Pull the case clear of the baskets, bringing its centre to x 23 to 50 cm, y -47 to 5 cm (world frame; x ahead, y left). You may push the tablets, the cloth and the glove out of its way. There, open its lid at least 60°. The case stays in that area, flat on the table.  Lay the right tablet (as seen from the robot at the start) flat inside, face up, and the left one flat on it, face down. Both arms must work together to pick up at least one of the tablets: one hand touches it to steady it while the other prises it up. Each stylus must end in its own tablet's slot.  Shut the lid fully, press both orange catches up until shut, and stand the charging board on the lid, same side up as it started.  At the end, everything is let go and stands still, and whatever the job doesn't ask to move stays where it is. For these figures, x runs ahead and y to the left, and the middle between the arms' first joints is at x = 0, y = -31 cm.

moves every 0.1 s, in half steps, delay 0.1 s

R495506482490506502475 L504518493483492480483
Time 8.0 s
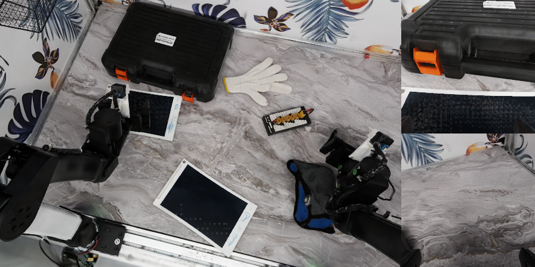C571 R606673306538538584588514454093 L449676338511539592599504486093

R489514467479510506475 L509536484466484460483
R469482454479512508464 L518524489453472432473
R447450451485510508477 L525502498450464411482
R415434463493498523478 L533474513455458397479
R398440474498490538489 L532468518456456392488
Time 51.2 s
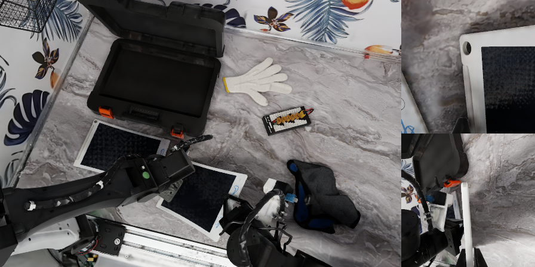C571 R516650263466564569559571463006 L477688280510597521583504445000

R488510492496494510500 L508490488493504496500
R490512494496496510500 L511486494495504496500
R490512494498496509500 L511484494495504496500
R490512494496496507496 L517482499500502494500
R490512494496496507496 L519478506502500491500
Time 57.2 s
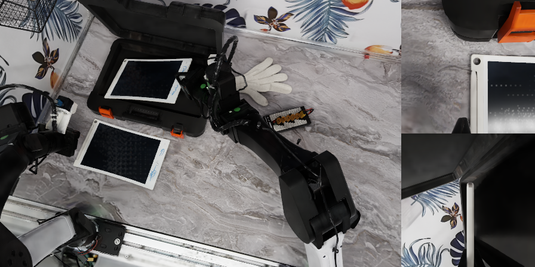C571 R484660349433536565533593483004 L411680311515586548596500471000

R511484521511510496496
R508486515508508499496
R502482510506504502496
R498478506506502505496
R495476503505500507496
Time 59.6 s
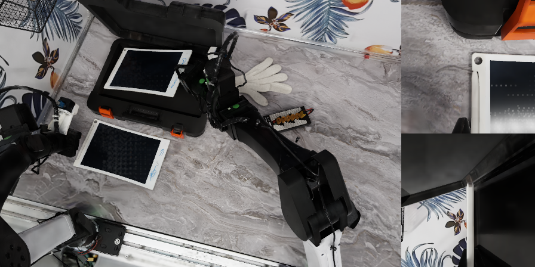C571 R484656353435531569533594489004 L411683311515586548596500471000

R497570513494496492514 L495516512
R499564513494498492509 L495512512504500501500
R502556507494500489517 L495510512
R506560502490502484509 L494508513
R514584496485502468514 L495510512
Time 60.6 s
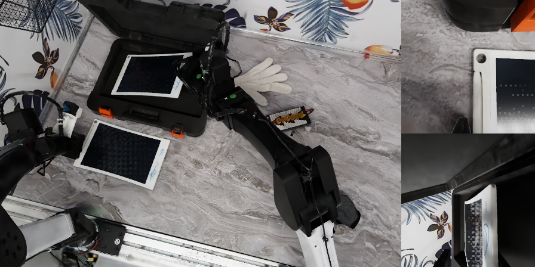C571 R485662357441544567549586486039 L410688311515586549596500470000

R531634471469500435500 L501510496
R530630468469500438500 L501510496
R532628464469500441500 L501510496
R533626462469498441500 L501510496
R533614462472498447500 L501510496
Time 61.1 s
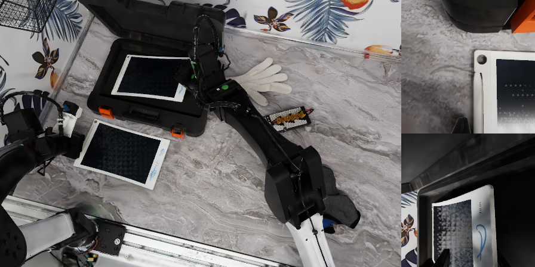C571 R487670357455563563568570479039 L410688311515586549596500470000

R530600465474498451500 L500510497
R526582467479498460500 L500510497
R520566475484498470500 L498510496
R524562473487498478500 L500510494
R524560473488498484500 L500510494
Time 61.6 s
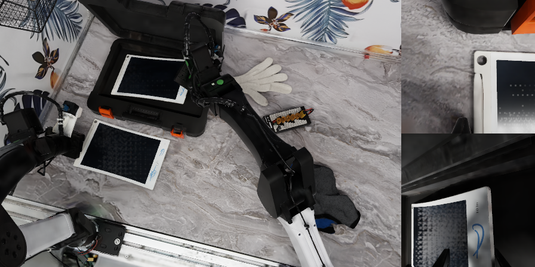C571 R488673357464571561577559477039 L410688312515586550595500470000

R530560465483498483500 L500510494
R536538462483498483500 L500510494
R537496461488498484500 L500510494
R536472452489498485500 L500510494
R538450448491500486500 L500510494
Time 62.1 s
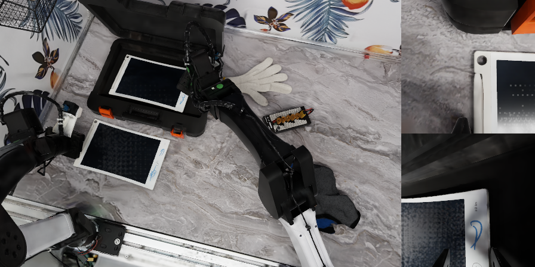C571 R491679354467575557579555474039 L410688312515586550595500470000

R539452446489500488500 L500510494
R540472445488500487500 L500510494
R540496445485500484500 L500510494
R535522451480500483500 L500510494
R531526458483500483500 L500510494
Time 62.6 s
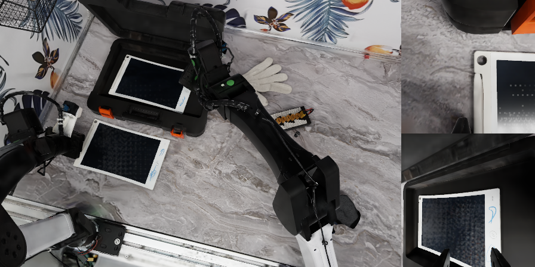C571 R493663349465572560578558476039 L410688312515586550595500470000

R531526461485500484500 L500510494
R530520463486500485500 L500510494
R529512464488500487500 L500510494
R526512467488500487500 L500510494
R527516466488500487500 L500510494
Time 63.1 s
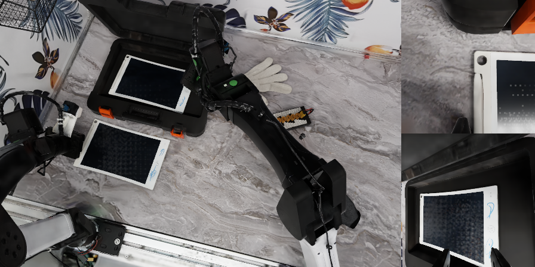C571 R494660347465572560578557476039 L410688312515586550595500470000

R527520466486500485500 L500510494
R526526467486500485500 L500510494
R526528470486500485500 L500510494
R525532471486500485500 L500510494
R525536471485500484500 L500510494
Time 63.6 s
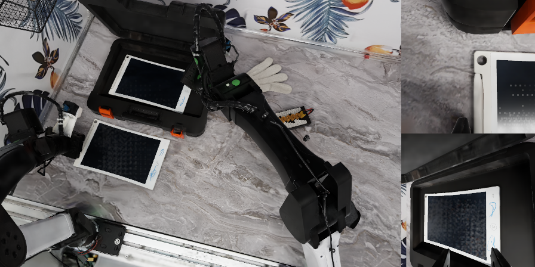C571 R495657347465571560578558477039 L410688312515586550595500470000

R525536471485500484500 L500510494
R525536471486500485500 L500510494
R522532474488500487500 L500510494
R519524482491500489500 L500510494
R511512491495500493500 L500510494
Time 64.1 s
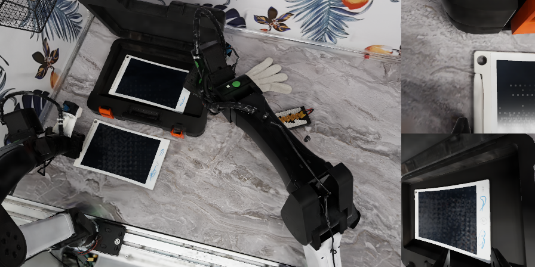C571 R496661344467576557580554474040 L410688312515586550595500470000

R505504497 L500510494
L500510494
L500510494
L500510494
L500510494
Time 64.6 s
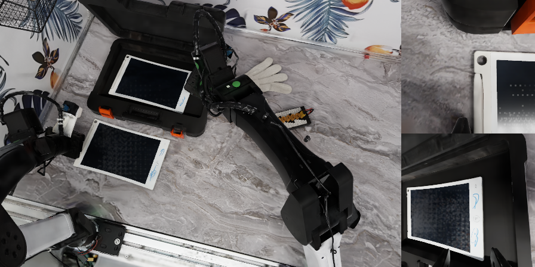C571 R498662343470578555582551474040 L410688312515586550595500470000

R496508468486494498500 L501510490493498499500
R494518434473486495500 L501508487491498498500
R488518389456476493500 L503506484491494498500
R479514357447470494500 L506504484490492499500
R463504342444464497500 L517506480490492499500
R451494337448462499500 L525506474490490499500
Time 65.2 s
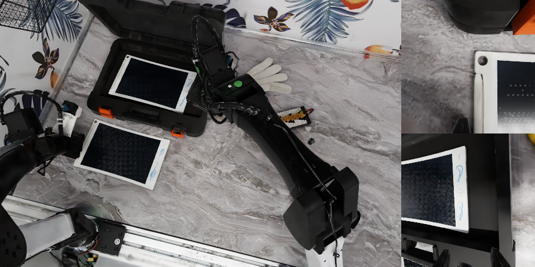C571 R499664330470588538586542472040 L411688312515586549596500472000

R457494361462466501515 L543508466490492499500
R468498384478470504515 L554510460489492498500
R503518396492478501520 L561510458490492496500
R530538402498484496512 L561510458490490496500
R546552399501486496519 L559510456491490498500
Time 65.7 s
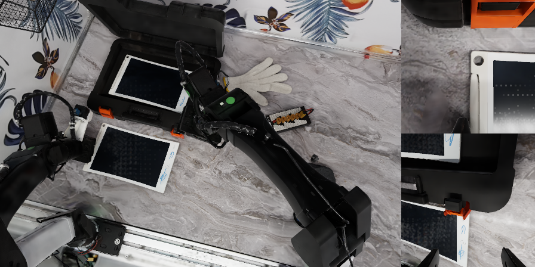C571 R496664305468593516592535480063 L420688308514587548596500473000

R549556405504488495513 L557508459490490499500
R545552412501488496508 L554508460490488499500
R537546421501490496500 L551508463492488501500
R520534446500492497500 L550508464494486500500
R511526460497496497500 L547508464493486502500
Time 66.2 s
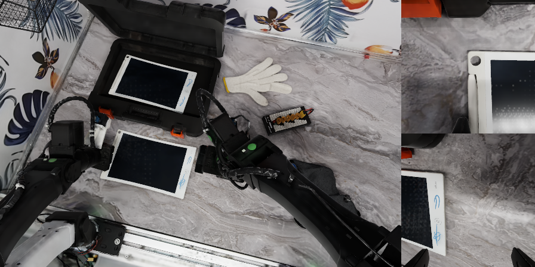C571 R510674284473596511595529485079 L433688302514587547596500472000

R499516480 L547508461490488502500
R496512486496498499500 L546508463489488504500
R494510489 L548508460483490504500
R492510491 L550508458476492506500
R492510491 L550504464473496506500
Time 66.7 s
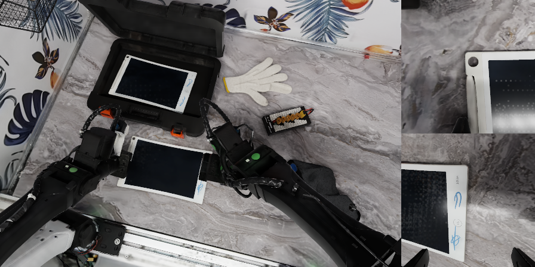C571 R511676281473596511595528485079 L445688297512589545596501472000

R492510491 L551498473473498506500
R494508492 L540496485482500503500
R497508495 L533500489487502499500
R498508496 L520500496495502496500
R498508496 L516498500500504497500
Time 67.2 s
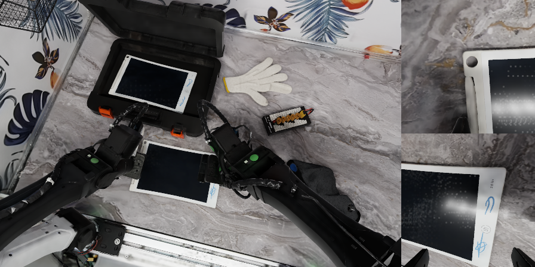C571 R511676280473596511595528486079 L453688294509593535596502471000

R498508496 L511500499
R500508497 L510502498
R500506497 L510502498
L510502498
L510502498
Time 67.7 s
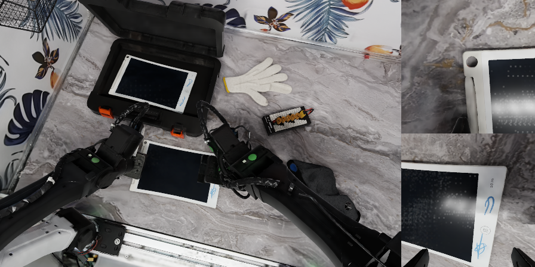C571 R511677280474596509595527486079 L453688294509593535596502471000

L510502498
L510502498
L510502498
L510502498
L510502498
L508502497
L507502498
R496502505502492501500 L507502498
R493504508500484503500 L507502498
R491512516503478503500 L507502498
R494516522503476503500 L507502498
R497516524504484501500 L505502497
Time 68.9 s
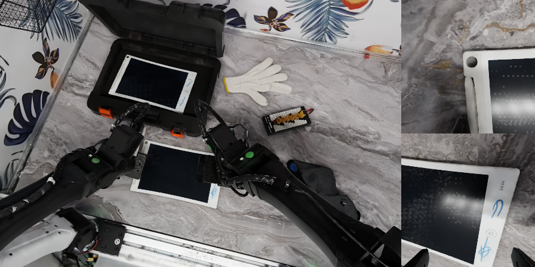C571 R509678280473596507596528490079 L454688295509593535595502470000

R496512529506490502500 L504502498
R495514524507496504500
R493518520507498504500
R494516516506500502500
R498520509
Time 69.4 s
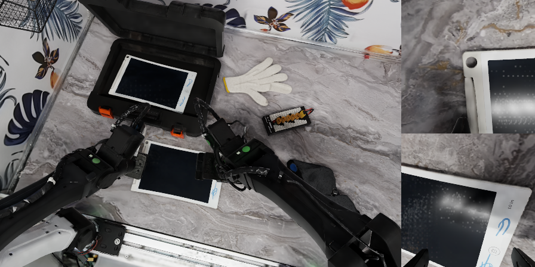C571 R508681284472596507596528495079 L454688295510593535595501470000

R503522503
R506520502
R508522499498500499500
R507522498
R507522498
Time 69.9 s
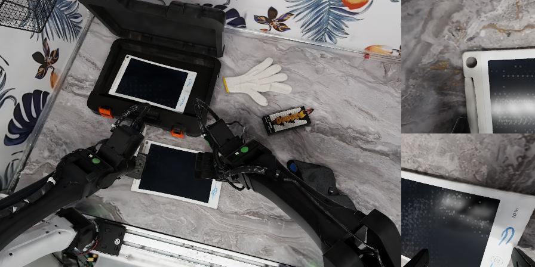C571 R508683284472596508596529495079 L454688295510593535595501470000

R507520498
R510520495498500499500
R511520494
R510518495
R511518494
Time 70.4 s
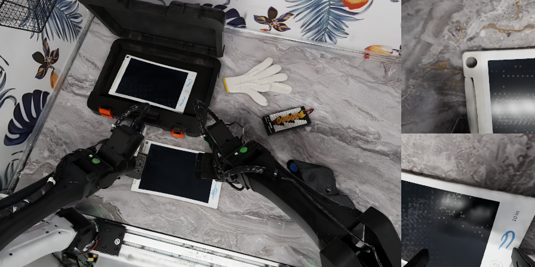C571 R508684284472596507596529495079 L454688295510593535595501470000

R511518494
R510518495
R511518494
R509518492
R509518492
R508518494
R511514491494498495500
R512508486492500493500
R512502489494498495500
R512494492495498496500
R514494496
R513492503503498500500
R509492508
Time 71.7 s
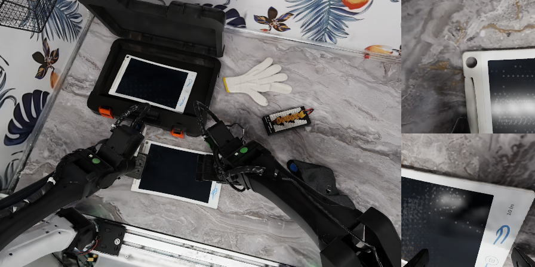C571 R509685283473596505596527494079 L454688295510593535595501470000

R508492507506498502500
R505496507
R503500505
R502500507
R502504507
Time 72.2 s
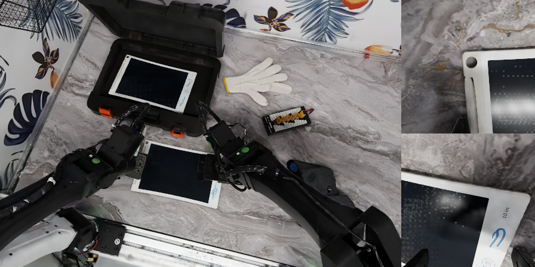C571 R510685283473596506596527494079 L454688295510593535595501470000

R504506501502498501500
R507508498
R507508498
R507508498
R507508498
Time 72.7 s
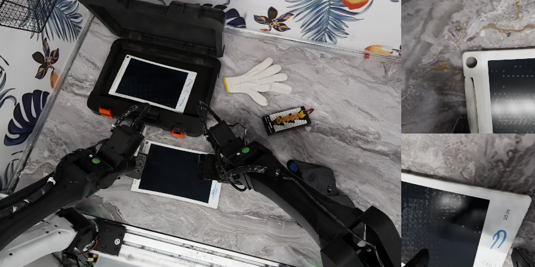C571 R510686283473596506596528494079 L454688295510593535595501470000

R507508498
R507508498
R507508498
R507508498
R507508498
R507508498 L500500494497498500500
R507508498 L497498492496496502500
R507508498 L502494494496494502500
R507508498 L507490495497494500500
R507508498 L514490496
R507508498 L518490500498496499500
R507508498 L512498492496500502500
R507508498 L509506484492504501500
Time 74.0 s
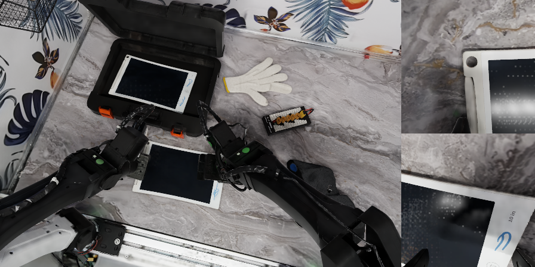C571 R510686283472596506596528494079 L455688294508593535596503471000

R506508500 L495522464480506504500
R504506498 L481538443471506509500
R489500504503498505500 L483540437468506506500
R475494510505496510500 L486538434468506504500
R457486516508494518500 L494534437469508499500
R439476524510492525500 L501532438469508496500
R429462526512488532500 L503532439469508496500
R420446528514486536500 L506532439468510494500
R416432530517486541500 L506532439468510494500
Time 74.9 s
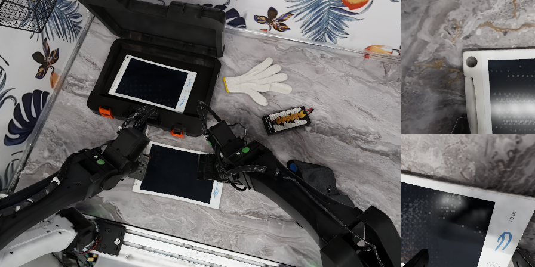C571 R510686283473596506596528494080 L455688294507593536596504471000

R413418533520486544500 L506532439468510494500
R413406541527488545500 L506532439468510494500
R411394550534490546500 L506532439468510494500
R411396550534490546500 L506532439468510494500
R411388553543492545500 L506532439468510494500
R411394550541492544500 L506532439468508494500
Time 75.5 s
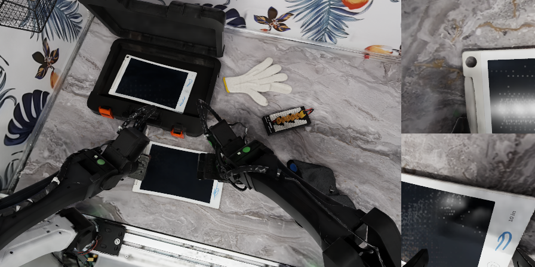C571 R510684284472596507596528494080 L455688294507593536596504471000

R410392551548494542500 L506532439468508494500
R409398543552492540500 L504532437468508494500
R409404534555492537500 L504532437468510494500
R407406533556490536500 L504532437468508494500
R407408533555492535500 L506532439468508494500
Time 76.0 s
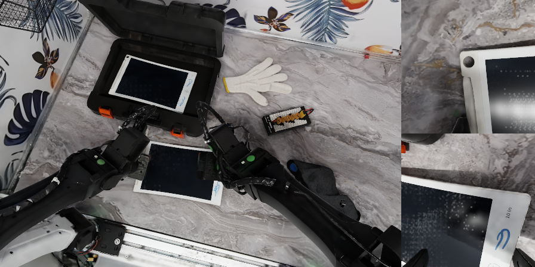C571 R509679285473594520596528496080 L455688294507593536596504471000

R407410530553492533500 L506532439468508494500
R407410530553492533500 L506532439468508494500
R406408529553490533500 L506532439468508494500
R407408527553490533500 L506532439468508494500
R405408526552490535500 L504532437468508494500
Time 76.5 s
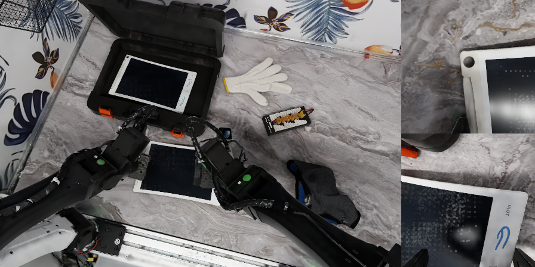C571 R509678285479591536598522500080 L455688294507593536596504471000

R405408523552492535500 L506532439468508494500
R405410521546496538500 L506532439468508494500
R406410519544498541500 L506532439468508494500
R408410520536506550500 L506532439468508494500
R406410522529512555500 L506532439468508494500
